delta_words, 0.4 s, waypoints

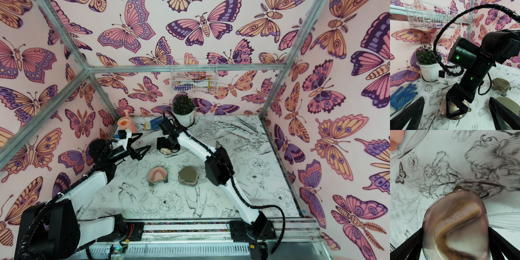R -186 717 455, -45 87 20, 89 42 20, 89. L -258 563 398, 78 6 62, 62 -3 -78, 95. Camera 798, -1 77 64, 100 1 0

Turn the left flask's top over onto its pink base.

R right 10 up 35 near 10 tipnear 16 cw 8 tipleft 12 close 29 L right 25 down 35 near 5 tipaway 8 cw 4 tipleft 6 open 1
